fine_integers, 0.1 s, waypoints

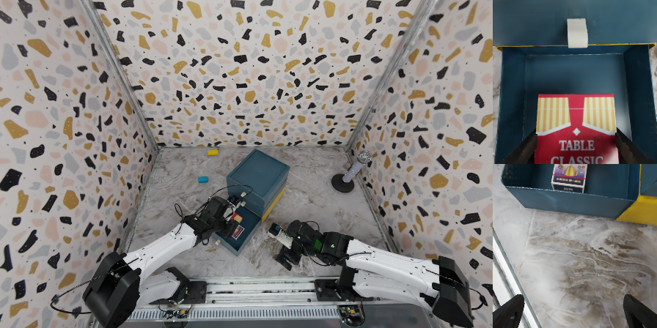R 132 -76 94, 28 48 -83, 86 -51 0, 94. L 239 120 89, 46 -37 -81, -62 -79 1, 65. Camera -121 67 885, 64 -2 -77, -1 -100 1
13221,-7619,9417,-23970,-13732,-7210,9351,23869,11968,8930,26464,-9092,8553,6491

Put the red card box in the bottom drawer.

13182,-7720,9565,-23947,-13725,-7263,9424,24719,11470,10037,26308,-8814,9300,2400
